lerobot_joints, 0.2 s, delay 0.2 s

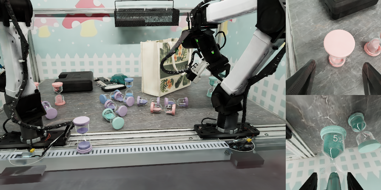R joints 21 63 51 -85 32 -63, 146 -343 149, 9 -53 -84, 99 -4 13, 41. L joints 54 86 36 -17 63 64, 276 436 90, 82 -36 -43, -40 -92 1, 63. Camera -560 28 346, 94 -9 -34, -9 -100 0
{"right_j1.pos": 20.9, "right_j2.pos": 62.7, "right_j3.pos": 51.4, "right_j4.pos": -85.3, "right_j5.pos": 32.2, "right_j6.pos": -63.1, "right_grip.pos": 45, "left_j1.pos": 54.1, "left_j2.pos": 85.8, "left_j3.pos": 35.9, "left_j4.pos": -17.2, "left_j5.pos": 62.6, "left_j6.pos": 64.0, "left_grip.pos": 68}

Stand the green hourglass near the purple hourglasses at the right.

{"right_j1.pos": 16.2, "right_j2.pos": 61.8, "right_j3.pos": 38.0, "right_j4.pos": -74.1, "right_j5.pos": 39.3, "right_j6.pos": -77.9, "right_grip.pos": 0, "left_j1.pos": 54.1, "left_j2.pos": 85.8, "left_j3.pos": 35.9, "left_j4.pos": -17.2, "left_j5.pos": 62.6, "left_j6.pos": 64.0, "left_grip.pos": 68}
